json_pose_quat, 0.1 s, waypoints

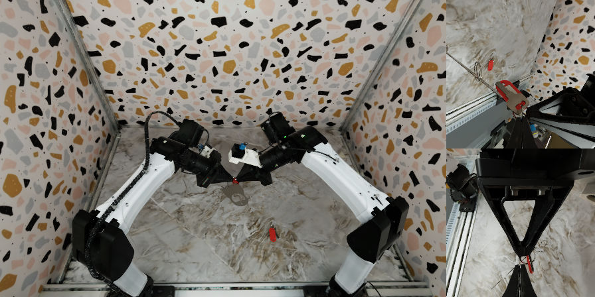R 281 4 259, -8 71 -70, 100 3 -9, 2. L 283 38 258, -1 -81 -59, 29 -57 77, 2. Camera -115 75 875, 64 -2 -77, -1 -100 2
{"right": {"position": [0.281, 0.004, 0.259], "rotation": [0.305, -0.654, -0.649, -0.240], "gripper": 0.002}, "left": {"position": [0.283, 0.038, 0.258], "rotation": [0.447, 0.883, 0.126, -0.070], "gripper": 0.002}}

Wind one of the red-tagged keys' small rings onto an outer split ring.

{"right": {"position": [0.282, 0.002, 0.251], "rotation": [0.299, -0.660, -0.650, -0.229], "gripper": 0.000}, "left": {"position": [0.278, 0.028, 0.265], "rotation": [0.443, 0.849, 0.238, -0.160], "gripper": 0.000}}
